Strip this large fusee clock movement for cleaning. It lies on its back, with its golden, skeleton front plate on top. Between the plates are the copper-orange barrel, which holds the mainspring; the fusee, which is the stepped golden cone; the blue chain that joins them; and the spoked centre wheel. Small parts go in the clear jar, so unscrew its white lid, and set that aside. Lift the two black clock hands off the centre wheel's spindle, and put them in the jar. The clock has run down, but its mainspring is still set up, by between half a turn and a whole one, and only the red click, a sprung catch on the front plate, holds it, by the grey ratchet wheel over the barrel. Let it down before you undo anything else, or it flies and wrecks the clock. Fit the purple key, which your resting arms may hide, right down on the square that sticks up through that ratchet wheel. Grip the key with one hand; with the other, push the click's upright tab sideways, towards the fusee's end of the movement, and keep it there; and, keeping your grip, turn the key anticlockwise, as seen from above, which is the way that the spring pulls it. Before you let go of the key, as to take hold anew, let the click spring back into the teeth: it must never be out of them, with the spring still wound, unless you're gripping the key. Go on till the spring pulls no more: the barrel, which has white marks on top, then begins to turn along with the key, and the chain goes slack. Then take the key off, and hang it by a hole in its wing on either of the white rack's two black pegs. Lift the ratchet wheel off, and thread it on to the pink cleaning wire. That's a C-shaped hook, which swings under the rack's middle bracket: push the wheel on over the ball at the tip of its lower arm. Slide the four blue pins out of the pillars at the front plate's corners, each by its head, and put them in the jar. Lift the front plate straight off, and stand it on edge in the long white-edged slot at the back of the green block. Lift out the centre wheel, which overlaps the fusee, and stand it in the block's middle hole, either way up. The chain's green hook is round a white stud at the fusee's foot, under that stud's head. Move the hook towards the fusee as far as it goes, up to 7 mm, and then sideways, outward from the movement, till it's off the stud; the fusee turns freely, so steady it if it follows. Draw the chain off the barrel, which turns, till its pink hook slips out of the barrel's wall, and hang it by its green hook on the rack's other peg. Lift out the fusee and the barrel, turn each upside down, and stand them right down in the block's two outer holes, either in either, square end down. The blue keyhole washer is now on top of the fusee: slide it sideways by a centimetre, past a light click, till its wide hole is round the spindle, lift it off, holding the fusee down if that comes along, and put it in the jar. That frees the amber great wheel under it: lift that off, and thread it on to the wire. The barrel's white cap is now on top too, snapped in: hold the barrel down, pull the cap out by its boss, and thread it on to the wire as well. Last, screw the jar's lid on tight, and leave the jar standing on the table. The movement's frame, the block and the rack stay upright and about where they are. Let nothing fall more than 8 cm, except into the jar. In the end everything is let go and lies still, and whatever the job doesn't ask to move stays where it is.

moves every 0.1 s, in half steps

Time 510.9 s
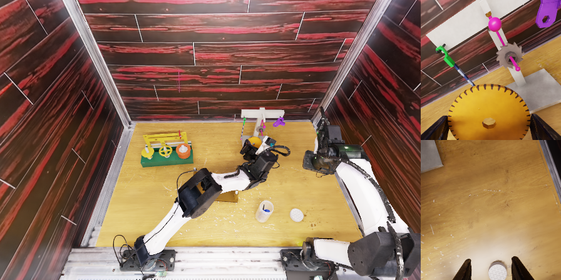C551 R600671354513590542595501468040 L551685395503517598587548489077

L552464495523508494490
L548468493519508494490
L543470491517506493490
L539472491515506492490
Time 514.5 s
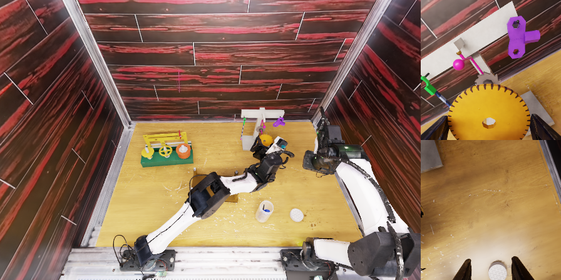C551 R600671354513590542595501468040 L563683397510505599586549489077

L494500524
L496500521497498501490
L496502521
L494502520
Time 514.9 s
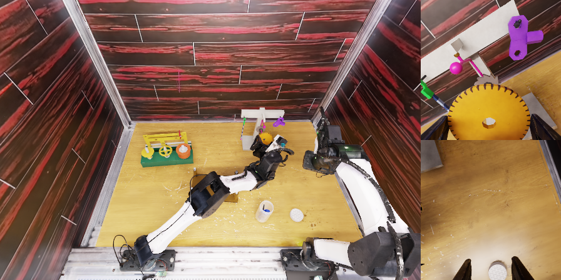C551 R600671354513590542595501468040 L563683400510505599586549489077

L494502515
L493502514
L493500510
L493500510
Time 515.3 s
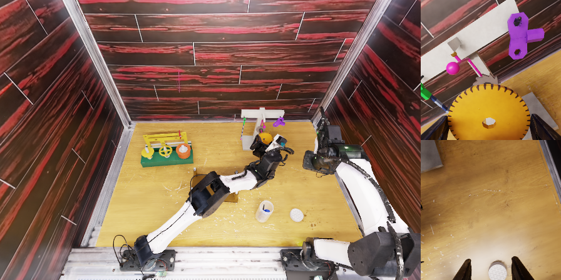C551 R600671354513590542595501468040 L563683400510506599586550489077

L493498510
L493498510
L494498508
L494498508
L494498508
L495500506
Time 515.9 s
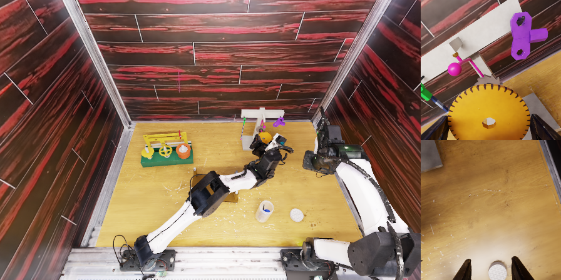C551 R600671354513590542595501468040 L563683401509506599586550489077

hold
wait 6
L501500503
L502500505
L501502507
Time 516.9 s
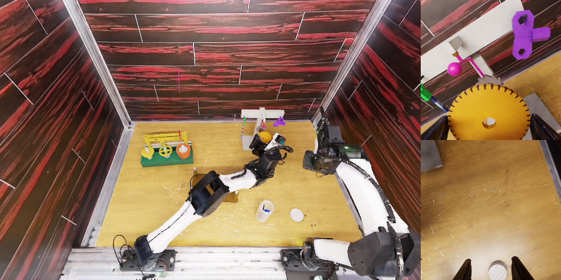C551 R600671354513590542595501468040 L563683402509506599586549489077

L500502509
L498502513
L497500514
L497500514
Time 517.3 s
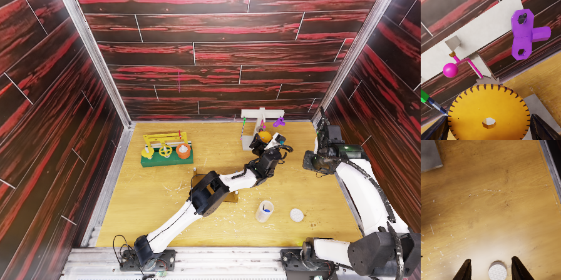C551 R600671354513590542595501468040 L563684403509506599586549489077

L497500514
L498502513
L498502513
L498502513
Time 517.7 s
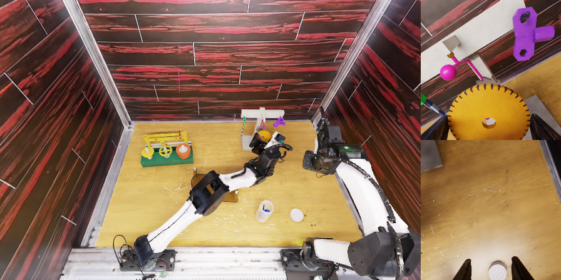C551 R600671354513590542595501468040 L563684405509506599586549489077

L498502513
L498502513
L497502514
L497502514
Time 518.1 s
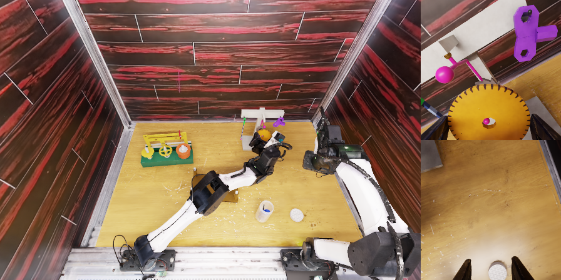C551 R600671354513590542595501468040 L563684406509506599586549489077

L499502515
L497502514
L498502513
L497500510
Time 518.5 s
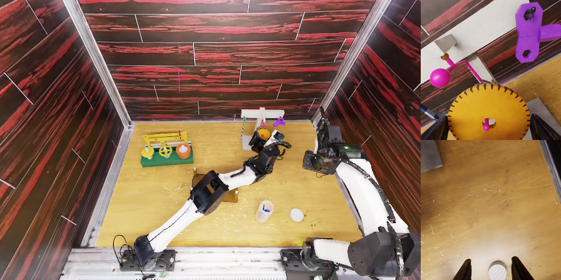C551 R600671354513590542595501468040 L563685408509506599586549489077

L498500508
L499498506
L497500505
L497500505
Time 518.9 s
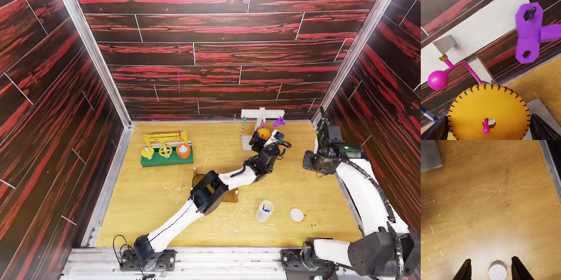C551 R600671354513590542595501468040 L563685408509506599586549489077

L497500505
L497500505
hold
hold
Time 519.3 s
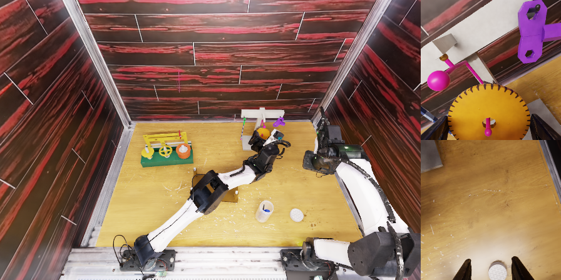C551 R600671354513590542595501468040 L562685409509506599586549489077

hold
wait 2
L502500501
L500500504497500501490
L500500509
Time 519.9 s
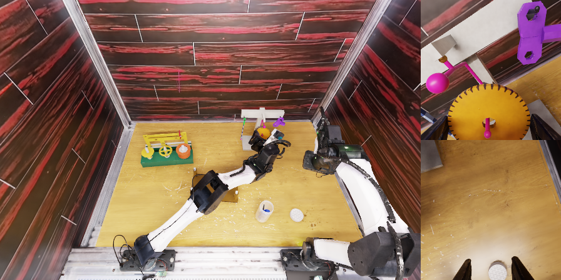C551 R600671354513590542595501468040 L563684409509506599586549489077

L500500513
L497502519496498498490
L495506513
L495510513
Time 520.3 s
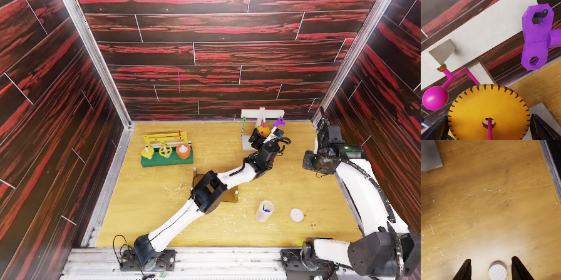C551 R600671354513590542595501468040 L563684412508507599586549489077

L498510513
L500508513
L498508513
L498508508
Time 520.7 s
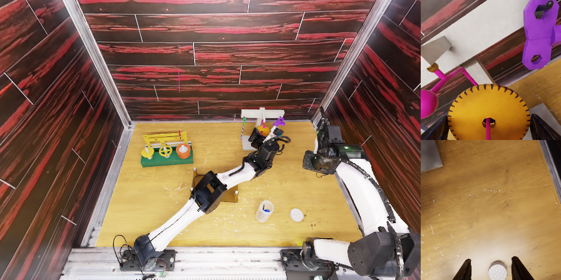C551 R600671354513590542595501468040 L563685414508508599586550489077

L497506505
L499502502
hold
hold
hold
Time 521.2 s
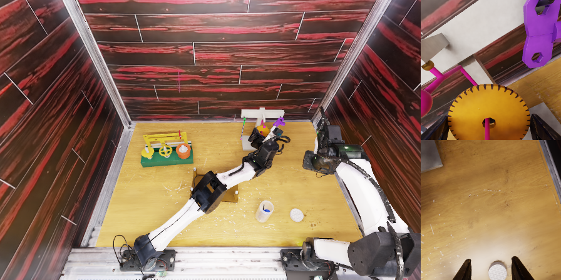C551 R600671354513590542595501468040 L563685414508508599586550489077

L499500502499500497515
L499500502498500499515
L499500502500500500513
hold
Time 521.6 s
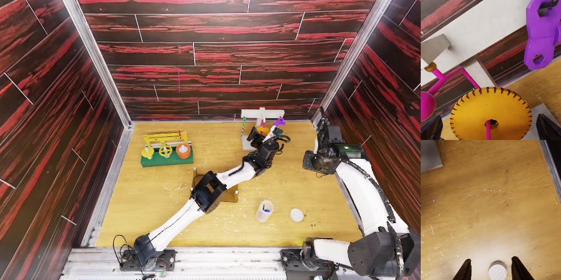C551 R600671354513590542595501468040 L563685414508508599587549489090

hold
hold
L503502495
L503502490
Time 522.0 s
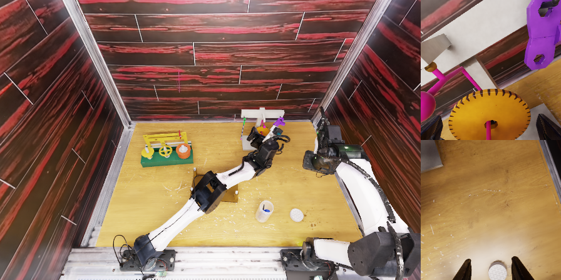C551 R600671354513590542595501468040 L563685414508508599587549489090

L504500479
L504496471
R489502503502496501500 L501478454
R478502507504492502500 L503438441505500494500
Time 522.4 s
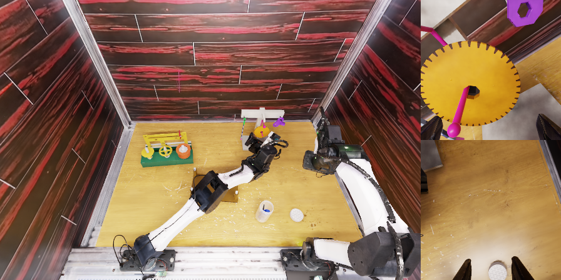C551 R600671354513590542595501468040 L561696412508515599583554486090

R453508517508484506500 L500394426508502488500
R430514523513474509500 L496366419512502486500
R413518530518468514500 L468368430507502490500
R406512535523466516500 L445388445504502497500
